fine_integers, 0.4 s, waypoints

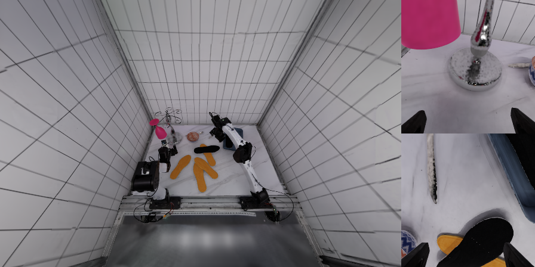R 481 -73 101, 19 8 -98, -68 -71 -19, 85. L 395 329 90, 92 9 -38, 14 -98 11, 94. Camera -130 70 888, 64 -1 -76, -1 -100 0
48061,-7276,10057,-27640,11276,-2153,8452,39473,32927,8969,25876,2822,17363,9360

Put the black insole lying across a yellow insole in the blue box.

41636,2690,6333,-22746,18359,2870,9128,39476,32926,8980,25873,2819,17368,9360
